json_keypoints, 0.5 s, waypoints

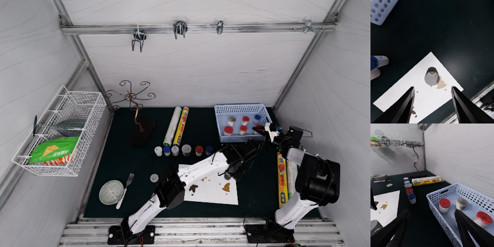R 419 -287 169, 49 86 -9, 87 -50 -1, 82. L 254 -160 108, 21 -22 -95, -72 -69 0, 69. Camera -83 62 905, 62 0 -78, -1 -100 -1
{"right": {"points": [359.8, -391.2, 179.9, 374.8, -262.2, 169.0, 463.3, -312.8, 168.3]}, "left": {"points": [229.4, -133.4, 222.2, 221.8, -190.6, 107.9, 286.4, -128.8, 107.6]}}

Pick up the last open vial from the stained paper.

{"right": {"points": [359.8, -391.2, 180.0, 374.2, -261.8, 169.0, 463.9, -313.1, 168.4]}, "left": {"points": [230.3, -133.2, 166.0, 222.1, -189.5, 51.2, 287.4, -128.2, 51.4]}}
